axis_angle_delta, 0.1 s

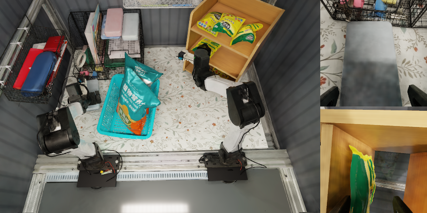R 513 -231 213, 94 -29 -19, 19 -2 98, 53. L 354 390 51, 69 9 -72, 14 -99 1, 89. Camera -186 -5 936, 46 1 -89, -2 -100 -2

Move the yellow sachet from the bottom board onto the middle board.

right position: 0.5 0.3 -0.6; rotation: 0.97 0.22 0.05 1.2; gripper: 5.6
left position: 0.0 0.0 0.0; rotation: 0.31 -0.89 -0.34 0.1; gripper: 9.0
